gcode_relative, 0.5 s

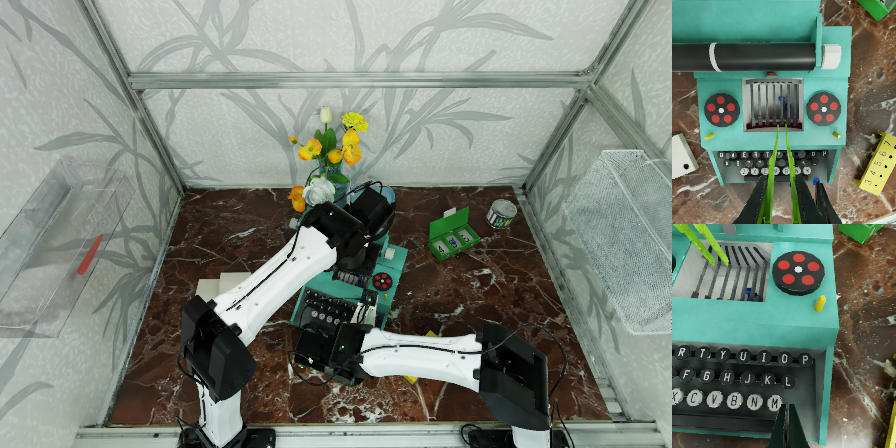R 228 12 89, 68 -23 -70, -31 -95 2, 2. L 326 36 206, 32 -14 -94, -36 -93 1, 19. Camera -79 74 873, 61 0 -79, 0 -100 0

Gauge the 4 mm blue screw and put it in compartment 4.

T1 G91 G1 X42.2 Y-84.4 Z32.3 A-0.1 B-2.1 C4.5 S0.0
T2 G91 G1 X0.0 Y0.0 Z0.0 A0.0 B0.0 C0.0 S18.3
